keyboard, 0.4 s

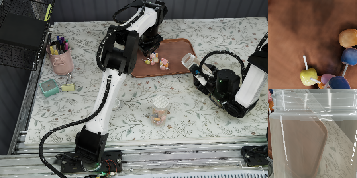R 264 789 755, -31 19 93, 64 -68 35, 53. L 57 800 866, -4 98 19, 75 -10 65, 18. Camera 861, 0 77 64, 100 0 0

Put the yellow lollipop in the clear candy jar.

R> x41 L> a15 f25 w10
